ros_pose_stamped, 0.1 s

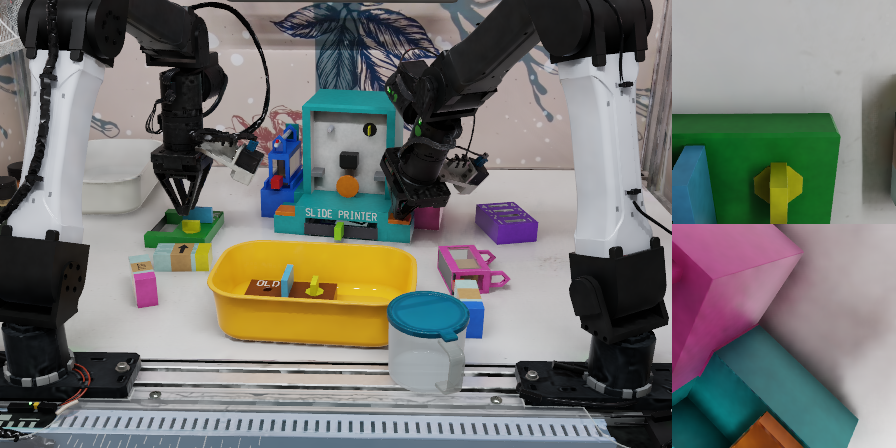R 385 -97 49, 43 22 -88, -81 -34 -48, 0. L 369 222 66, -2 2 -100, -99 11 3, 27. Camera -704 -27 467, 93 2 -37, 3 -100 0
right_pose: {position: {x: 0.3852, y: -0.0974, z: 0.0488}, orientation: {x: -0.810, y: 0.530, z: -0.122, w: 0.217}}
right_gripper: {position: 0.0000}
left_pose: {position: {x: 0.3688, y: 0.2216, z: 0.0660}, orientation: {x: 0.668, y: -0.744, z: -0.017, w: 0.001}}
left_gripper: {position: 0.0266}

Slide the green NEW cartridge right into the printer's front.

right_pose: {position: {x: 0.3868, y: -0.0975, z: 0.0439}, orientation: {x: -0.810, y: 0.533, z: -0.122, w: 0.213}}
left_pose: {position: {x: 0.3821, y: 0.2185, z: 0.0910}, orientation: {x: 0.680, y: -0.730, z: -0.051, w: -0.034}}
left_gripper: {position: 0.0271}
